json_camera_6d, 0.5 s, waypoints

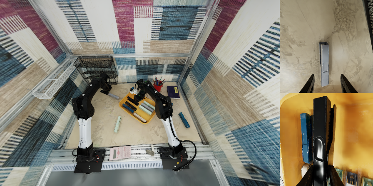R -40 85 842, -47 65 60, 58 -28 76, 29. L -327 -14 905, -2 33 94, 42 -85 31, 44. Camera 794, -1 -63 -78
{"right": {"position": [-0.040, 0.085, 0.842], "rotation": [-0.665, -0.706, 0.243, 0.581, -0.284, 0.763], "gripper": 0.029}, "left": {"position": [-0.327, -0.014, 0.905], "rotation": [-0.908, -0.400, 0.125, 0.418, -0.853, 0.311], "gripper": 0.044}}

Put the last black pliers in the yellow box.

{"right": {"position": [-0.044, 0.099, 0.867], "rotation": [-0.658, -0.726, 0.201, 0.553, -0.284, 0.783], "gripper": 0.000}, "left": {"position": [-0.324, 0.007, 0.949], "rotation": [-0.906, -0.400, 0.135, 0.422, -0.847, 0.324], "gripper": 0.044}}
